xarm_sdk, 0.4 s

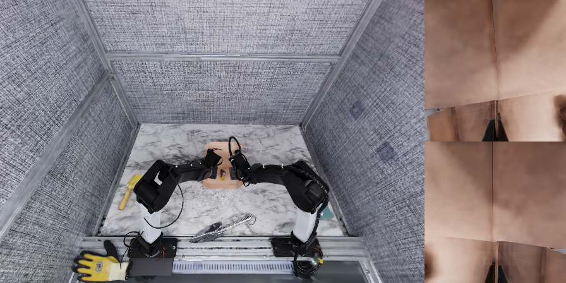R 366 -81 17, 55 8 -83, 12 -99 -2, 2. L 368 72 23, 53 -10 -84, -18 -98 0, 2. Camera -129 60 881, 64 -1 -77, 0 -100 1
right.set_servo_cartesian([366.3, -81.2, 16.6, -178.6, -33.9, 6.2])
right.set_gripper_position(18)
left.set_servo_cartesian([368.4, 71.7, 23.5, 180.0, -32.6, -10.3])
left.set_gripper_position(17)

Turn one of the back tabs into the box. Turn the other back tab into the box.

right.set_servo_cartesian([359.0, -78.9, 24.4, -178.6, -41.0, 5.4])
right.set_gripper_position(7)
left.set_servo_cartesian([367.0, 67.0, 26.8, 180.5, -40.5, -10.5])
left.set_gripper_position(2)
